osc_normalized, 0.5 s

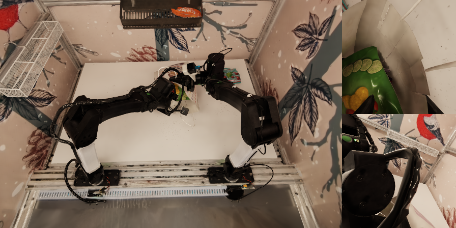R 340 -51 284, 0 100 -3, 94 1 35, 2. L 329 -54 118, 45 -44 -78, -68 40 -61, 60. Camera -182 -43 855, 52 0 -85, -2 -100 -2

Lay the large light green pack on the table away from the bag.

[0.003, 0.000, -0.001, 0.000, 0.002, 0.003, 0.99, -0.003, -0.005, 0.000, -0.013, 0.002, -0.011, -0.30]
